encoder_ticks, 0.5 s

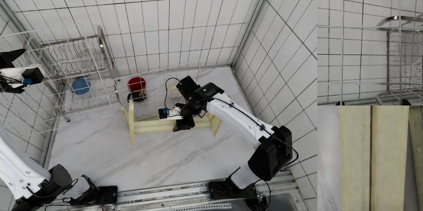R joints 33 91 83 -67 -26 -61, 243 -61 190, -4 48 -88, 99 12 2, 47. L joints 39 81 126 -69 54 102, 295 374 529, 93 -28 -24, -27 -6 -96, 52. Camera -100 0 864, 55 0 -83, -4 -100 -3
2428,3089,2992,1286,1756,1354,47,2495,2973,3484,1268,2659,3204,52

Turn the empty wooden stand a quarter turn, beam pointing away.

2261,3033,3248,1106,1584,1383,2,2495,2973,3484,1268,2659,3204,12
